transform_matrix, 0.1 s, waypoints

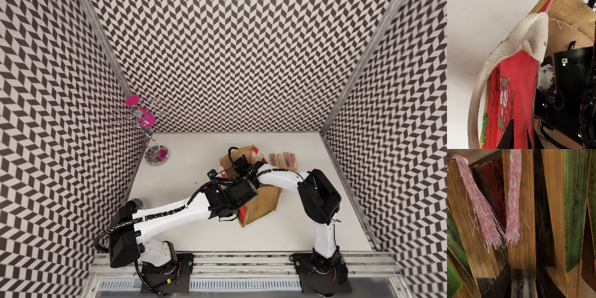R 302 -26 28, 13 9 -99, 13 -99 -8, 25. L 236 45 193, 69 -10 -71, 42 -75 52, 12. Camera -114 70 872, 64 1 -77, 0 -100 -1
right matrix: 0.983 0.128 0.132 0.302 0.116 -0.989 0.093 -0.026 0.142 -0.076 -0.987 0.028; gripper: 0.025
left matrix: 0.583 0.420 0.695 0.236 0.659 -0.746 -0.102 0.045 0.475 0.517 -0.712 0.193; gripper: 0.012

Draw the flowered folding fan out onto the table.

right matrix: 0.983 0.137 0.122 0.299 0.126 -0.988 0.094 -0.026 0.133 -0.077 -0.988 0.048; gripper: 0.000
left matrix: 0.581 0.429 0.691 0.235 0.663 -0.742 -0.097 0.044 0.471 0.515 -0.716 0.193; gripper: 0.000
